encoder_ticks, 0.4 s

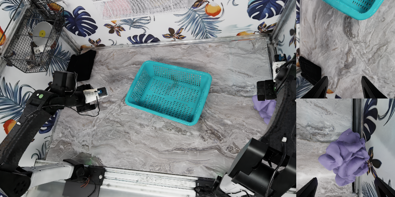R joints -27 97 88 -59 0 -29, 350 -486 172, 33 -16 -93, -1 -99 17, 93. L joints -14 77 71 -57 0 63, 314 229 194, 45 -10 -89, -87 -26 -41, 54. Camera 12 -210 843, 41 26 -88, 11 -97 -24
1737,3146,3048,1378,2045,1719,93,1886,2922,2859,1402,2047,2759,54

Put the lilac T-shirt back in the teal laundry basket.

1700,3204,3099,1345,1998,1687,93,1886,2922,2859,1401,2047,2759,55
